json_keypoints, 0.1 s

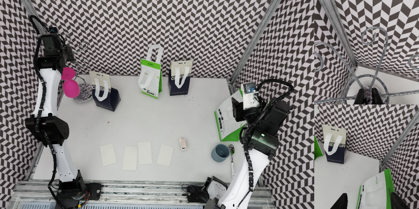R 292 -374 396, 94 4 -35, 14 -95 27, 52. L 570 414 360, 83 30 -47, 31 -95 -6, 12. Camera -130 -38 970, 55 -1 -83, 2 -100 3
{"right": {"points": [179.4, -378.6, 437.9, 286.7, -340.2, 385.9, 296.6, -408.5, 405.3]}, "left": {"points": [470.9, 378.1, 416.7, 575.3, 399.3, 359.2, 565.2, 429.6, 361.1]}}

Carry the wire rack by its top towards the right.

{"right": {"points": [179.5, -378.5, 437.8, 286.7, -339.9, 385.6, 296.6, -409.1, 405.3]}, "left": {"points": [468.9, 377.5, 430.5, 575.2, 405.9, 381.8, 568.7, 424.8, 382.6]}}
